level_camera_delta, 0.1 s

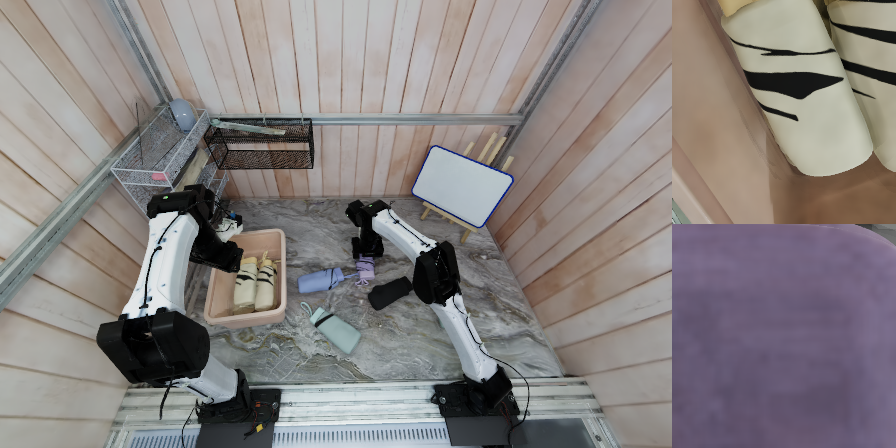R 106 777 474, 0 100 -2, 100 0 7, 47. L -300 586 336, -1 100 6, 96 3 -29, 65. Camera 800, 0 77 63, 100 0 0

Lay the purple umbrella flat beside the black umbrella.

R500500500500500500462 L500500500500500500499
